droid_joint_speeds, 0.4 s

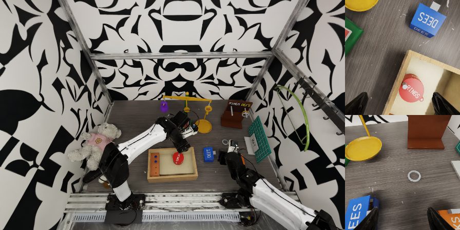R joints 33 38 11 -11 32 25, 241 -258 100, 85 -9 -52, -12 -99 -2, 63. L joints -45 99 87 -55 7 19, 260 2 172, 14 -36 -92, -91 -41 2, 84. Camera -123 63 903, 62 -1 -78, -1 -100 0

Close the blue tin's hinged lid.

[-0.66, 0.30, 0.16, 0.25, -0.46, -0.35, 0.33, -0.16, 0.42, 0.42, -0.05, 0.01, 0.09, 0.00]
